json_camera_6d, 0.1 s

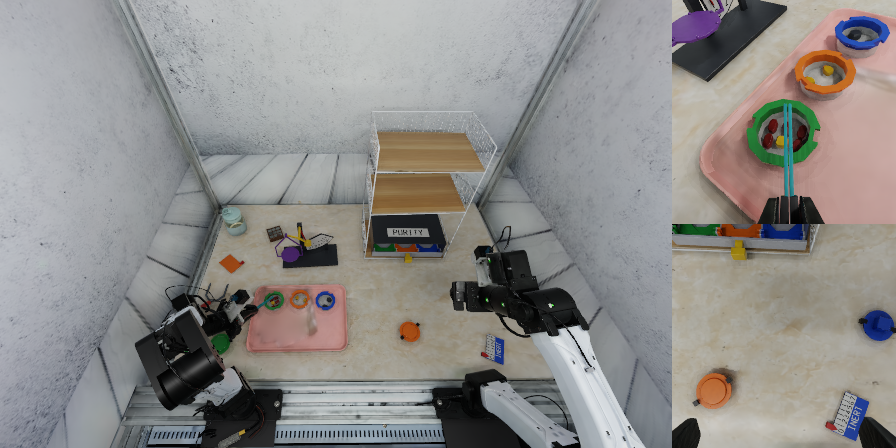R 344 175 713, 0 14 99, 100 -1 0, 93. L -258 268 872, 64 -7 76, 60 66 -45, 11. Camera 890, 0 -66 -75
{"right": {"position": [0.344, 0.175, 0.713], "rotation": [-0.006, -0.990, 0.142, 1.000, -0.006, -0.003], "gripper": 0.093}, "left": {"position": [-0.258, 0.268, 0.872], "rotation": [0.470, -0.750, -0.465, 0.603, 0.658, -0.451], "gripper": 0.011}}

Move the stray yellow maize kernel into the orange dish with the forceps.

{"right": {"position": [0.344, 0.175, 0.713], "rotation": [-0.006, -0.990, 0.143, 1.000, -0.006, -0.004], "gripper": 0.093}, "left": {"position": [-0.259, 0.254, 0.859], "rotation": [0.642, -0.651, -0.404, 0.547, 0.759, -0.353], "gripper": 0.006}}
